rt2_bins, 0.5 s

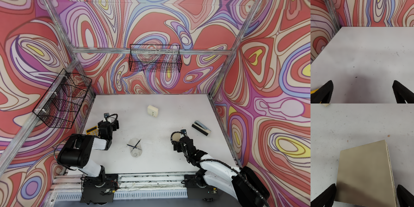R 241 -204 45, 74 12 -67, 14 -99 -2, 91. L 379 326 88, 91 25 -35, 22 -97 -11, 91. Camera -142 -6 911, 65 -1 -76, 0 -100 2

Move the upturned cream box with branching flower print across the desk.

0 128 129 133 127 128 131 0 128 128 128 128 128 128 0
